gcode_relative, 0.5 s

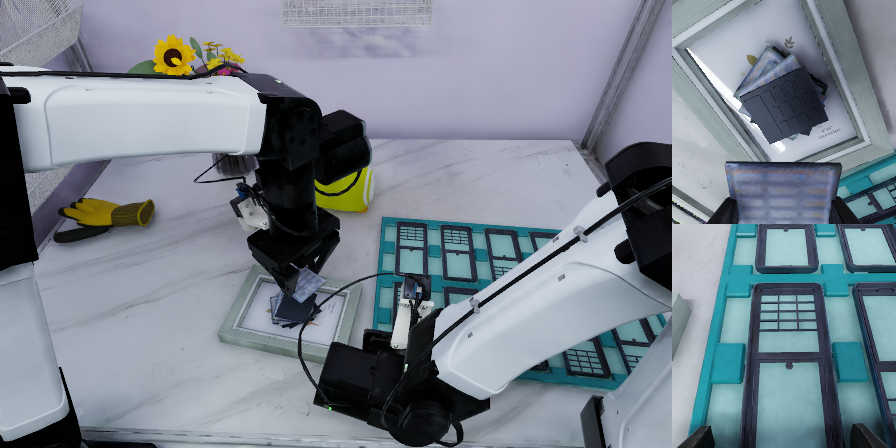R 180 -106 26, 80 -8 -59, -10 -100 0, 69. L 223 44 113, -1 0 -100, 77 -64 0, 47. Camera -148 -32 558, 73 5 -68, 5 -100 -2

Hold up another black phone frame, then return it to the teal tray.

T1 G91 G1 X0.3 Y0.2 Z1.8 A-0.1 B-0.5 C0.0 S69.9
T2 G91 G1 X0.0 Y0.0 Z0.0 A0.0 B0.0 C0.0 S43.5
